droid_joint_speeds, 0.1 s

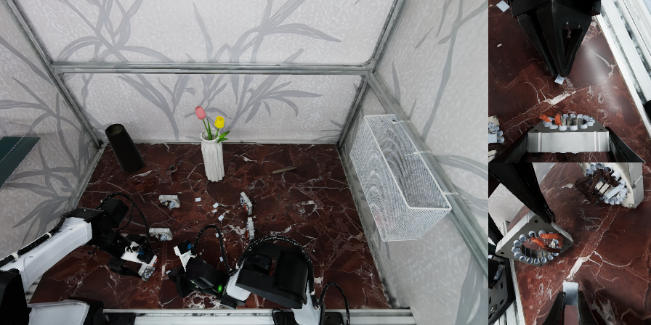R joints 72 111 33 49 2 39, 139 109 30, 29 84 -47, 63 -53 -56, 14. L joints -9 76 43 -63 31 103, 155 190 74, -19 -49 -85, -94 34 1, 67. Camera -102 -110 867, 64 -1 -76, 0 -100 1

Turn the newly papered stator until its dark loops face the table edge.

[0.07, 0.12, 0.01, 0.13, 0.07, 0.09, 0.86, -0.01, -0.01, -0.01, 0.01, 0.01, -0.02, 0.72]
